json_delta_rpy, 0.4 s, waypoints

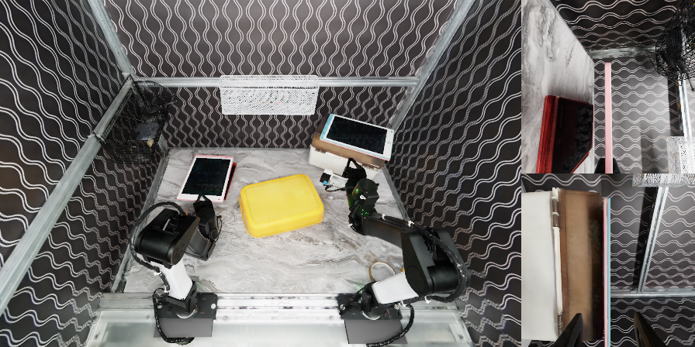R 443 -279 229, 100 -9 0, 1 0 100, 47. L 372 301 112, 93 36 -12, 13 -1 99, 5. Camera -119 58 882, 62 0 -78, 1 -100 0

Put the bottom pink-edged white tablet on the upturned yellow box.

{"right": {"rotation": {"roll": 0.0, "pitch": 0.2, "yaw": 0.0}}, "left": {"position": {"x": -8.5, "y": -15.3, "z": 55.8}, "rotation": {"roll": -0.1, "pitch": -1.4, "yaw": -4.7}, "grip": 0.00}}
